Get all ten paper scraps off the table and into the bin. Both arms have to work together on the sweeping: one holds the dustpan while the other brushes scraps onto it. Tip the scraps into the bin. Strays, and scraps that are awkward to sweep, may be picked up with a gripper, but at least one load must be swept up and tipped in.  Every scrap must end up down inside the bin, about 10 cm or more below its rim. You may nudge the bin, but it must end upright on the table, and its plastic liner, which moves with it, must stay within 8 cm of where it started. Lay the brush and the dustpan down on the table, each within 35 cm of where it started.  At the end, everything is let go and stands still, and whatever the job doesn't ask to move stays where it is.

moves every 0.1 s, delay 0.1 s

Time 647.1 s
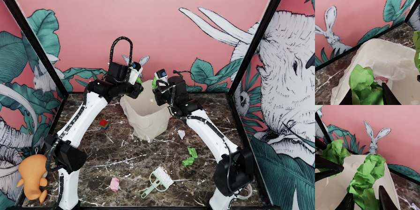C551 R498648398452539578585500552035 L478652403543564564584499445036

R499504501 L499499499
R500505501 L499501498
R500506501 L499501498
R500506501 L499502498
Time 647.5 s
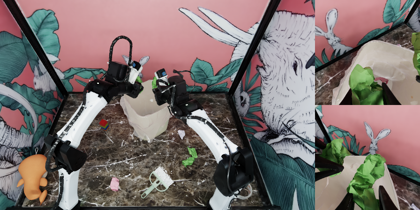C551 R498648398452539579585500552035 L478651403543563565584499445036

R500506501 L499502498
R500506501 L499502498
R500506501 L499502498
R500504500 L499501499
R500503500
R500502500
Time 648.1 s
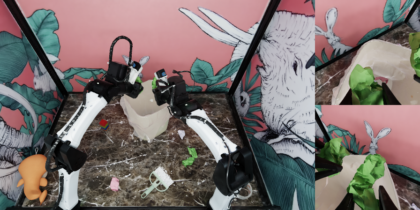C551 R498649398452540578585500552035 L478651402543564564584499445036

hold
hold
hold
hold
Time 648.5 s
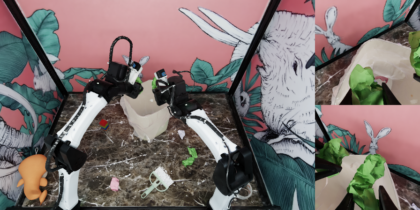C551 R498649398452540578585500552035 L477651402542564564584499445036

hold
hold
hold
hold
R500500499500500500534 L500501500500500500534
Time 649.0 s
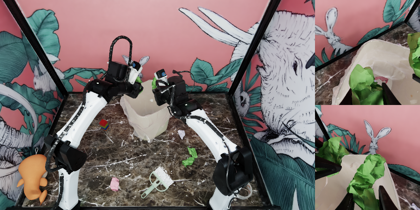C551 R498649398452540578585500552035 L477651402543564564584499445036

R500500499500500500534 L500501500500500500534
R500500499500500500520 L500501500500500500521
hold
hold
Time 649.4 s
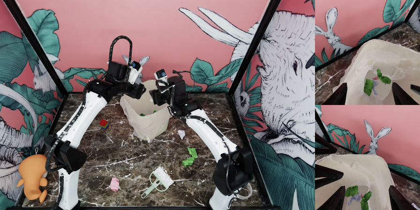C551 R498649398452540578585500552068 L477651402543564564584499445069

hold
R507499492499501501500 L495499488499498499500
R514498484498501501500 L490498476498497498500
R521497474497501502500 L485495465498495497500
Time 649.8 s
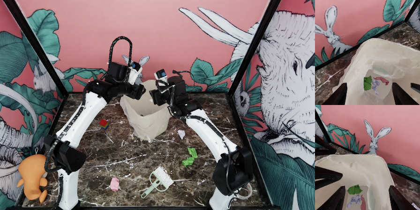C551 R498651398452541578585500552068 L476653399542566562584498446069

R526492468497501503500 L485488462500494495500
R529488466498502504500 L486487462501494494500
R521490474498501504500 L492493474500495495500
R519498474496501504500 L493501475499495496500
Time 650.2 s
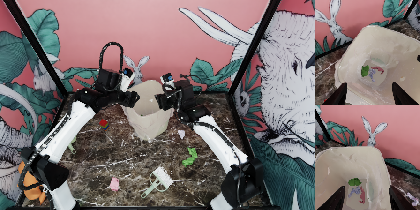C551 R505648390454542578586501550068 L470649386541565564586495449069

R520505474495501503500 L492508473498494497500
R525510470494501503500 L489515465496493498500
R520505475495501503500 L492507473498494497500
R519504475496501503500 L491505475499494497500
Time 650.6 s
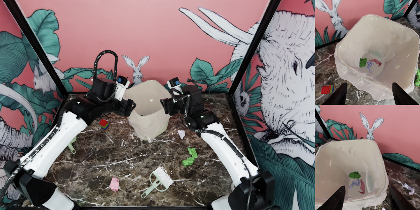C551 R512649383455544578587504549068 L467650375539566564588492454069

R519509474496501503500 L490511474499493497500
R523517471494501503500 L489520467497492498500
R518513477495501503500 L492516475497494499500
R516513479496501503500 L492515477498493498500
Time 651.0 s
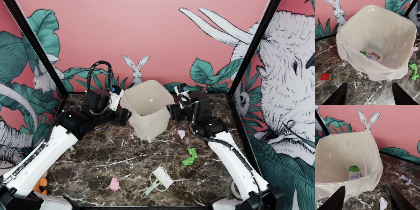C551 R519651376456546578588506546068 L463652364538566565590490458069

R516519480496502503500 L491520477498492499500
R519526478495503502500 L490530469496491500500
R515519483497502502500 L493523477497493500500
R512519487498502502500 L492522480498492500500
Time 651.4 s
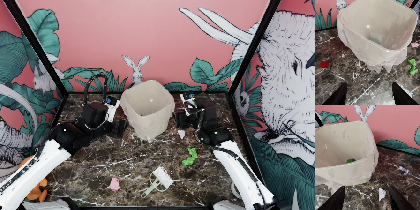C551 R525657370459549577590508543068 L460657354535566566592488463069

R511524489498502502500 L491527480497491501500
R513531490498503501500 L490536474496491502500
R510522493499503502500 L492528481497492502500
R508519497501503501500 L492529482497491502500
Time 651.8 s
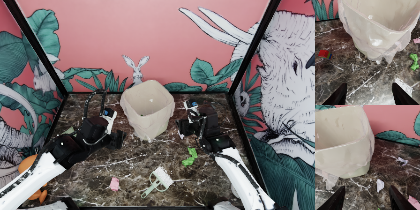C551 R529668366462554575591509540068 L457664344532568566594487468069

R507520500502504501500 L492532481497490503500
R509528501502505500500 L491541476496490504500
R509522502502505500500 L491533483497491504500
R509520504503505500500 L489533484498490504500
